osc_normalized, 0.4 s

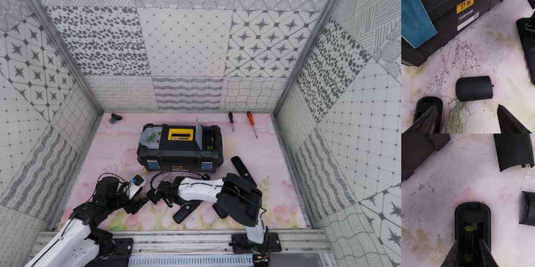R 197 -65 38, 32 -35 -88, -74 -67 0, 20. L 193 180 89, 47 -52 -71, -74 -67 0, 69. Camera -86 -51 896, 60 -4 -80, -3 -100 2

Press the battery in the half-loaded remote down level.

[0.004, -0.006, 0.096, 0.005, 0.008, 0.000, 0.55, 0.000, 0.000, 0.000, 0.000, 0.000, 0.000, -0.51]
